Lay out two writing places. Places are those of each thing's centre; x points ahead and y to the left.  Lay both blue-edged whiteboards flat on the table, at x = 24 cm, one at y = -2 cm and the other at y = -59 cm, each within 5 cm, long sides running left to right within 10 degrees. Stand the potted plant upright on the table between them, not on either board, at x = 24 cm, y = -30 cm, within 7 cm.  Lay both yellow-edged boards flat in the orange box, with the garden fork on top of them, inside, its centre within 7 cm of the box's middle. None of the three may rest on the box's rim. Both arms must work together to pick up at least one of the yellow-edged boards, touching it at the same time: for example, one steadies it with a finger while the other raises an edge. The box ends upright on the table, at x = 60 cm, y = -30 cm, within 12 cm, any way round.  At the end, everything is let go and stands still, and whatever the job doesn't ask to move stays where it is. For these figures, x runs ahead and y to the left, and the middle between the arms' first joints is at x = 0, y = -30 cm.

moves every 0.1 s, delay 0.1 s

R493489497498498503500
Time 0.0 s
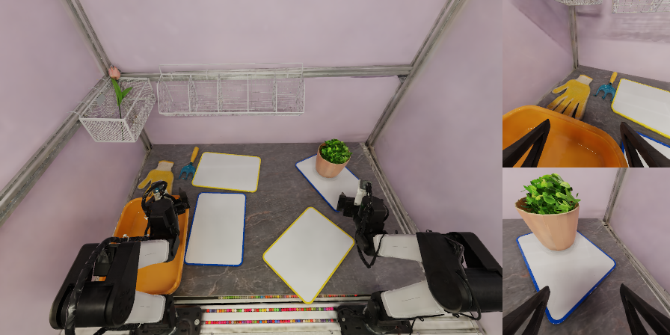C551 R600680361524540589597489479092 L421672356464528589592500538093

R486477495496496506500
R478465494495495510491
R471460497494493513491
R466474496488493516482
R463488494482492518486
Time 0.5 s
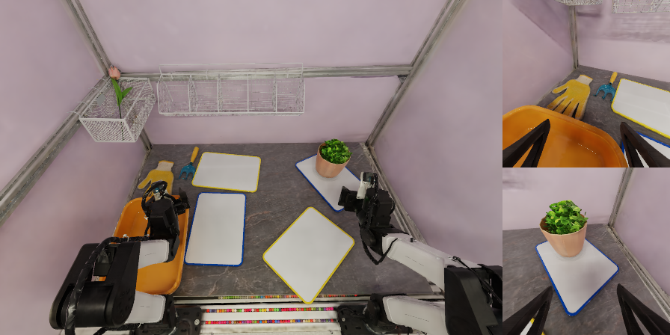C551 R593666361514543589599498485077 L421672356464528589592500538093

R466499493482493516485 L507497511496503500500
R472503493484495514492 L514495522491507501500
R476504494487496512489 L521493532488510501489
R478502498489497511493 L525495536486512502489
R477502502490497510490 L527507533483513502481
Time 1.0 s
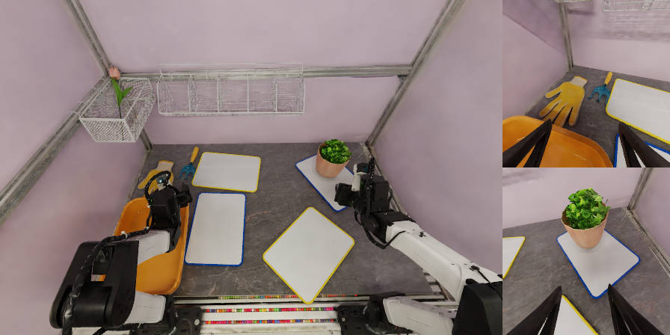C551 R583665360501560580599512490056 L426667365470533589595502532082

R477502504491497510493 L527519531480513502487
R476502505491497510491 L527523529480513502479
R476502506491498510494 L526522529481513502485
R475501507491498510492 L525521529483513502476
R475502508491498510494 L524522529483513502484
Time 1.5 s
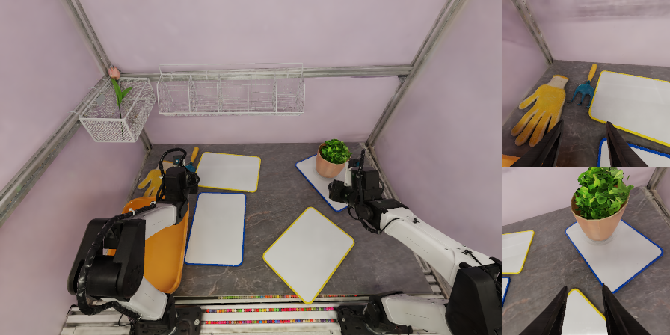C551 R575667362492569572597521491042 L435672379482551584598508516047

R475504508491498510494 L523523529484513501476
R474505509490498509500 L522524529485512501484
R471506510489498509500 L520525529486512501478
R470506511489498509500 L519526529486511500486
R468508511488499510500 L515526530486511500489
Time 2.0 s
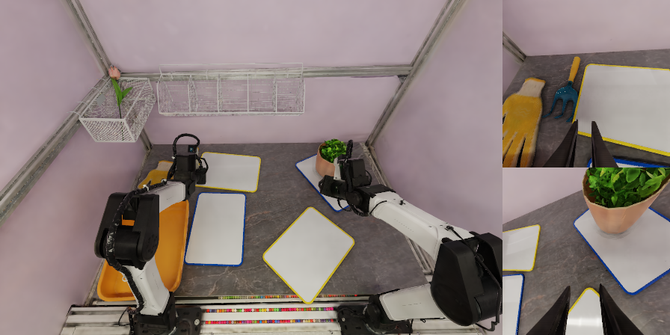C551 R566671367483576563595529490037 L443681393493564576600509502010

R467510511487499510500 L512525531487510499500
R464511512486499510500 L506524531487510499494
R462512513485499510500 L502524530487509498500
R461512513485499509500 L492520529488508498500
R461512512484500508500 L484518527488506498500
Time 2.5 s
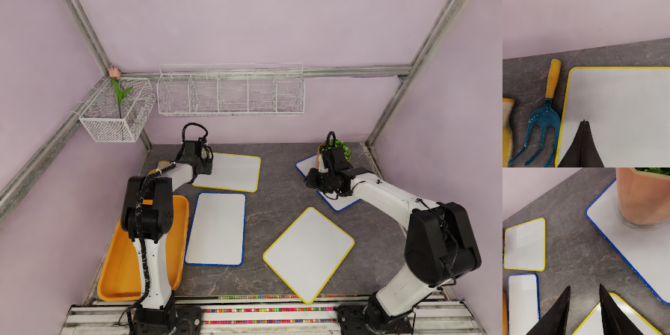C551 R553675374474583550592537486037 L446688408502573568599507490000

R473508505488500506500 L486514514490504498500
R475508503488500505500 L485510510491503498500
R478507501488501505500 L486509507491503498500
R476507506489500504500 L484507512493503498500
R481506500491500503500 L486507506494502498500
